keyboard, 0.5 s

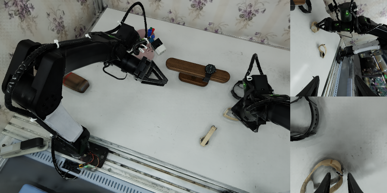R 361 692 310, 19 94 29, 67 9 -74, 29. L 51 529 360, 87 25 -42, 4 -90 -44, 60. Camera 714, -1 87 50, 100 1 0

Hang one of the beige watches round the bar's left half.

R> f2 s1 x17 L> x1
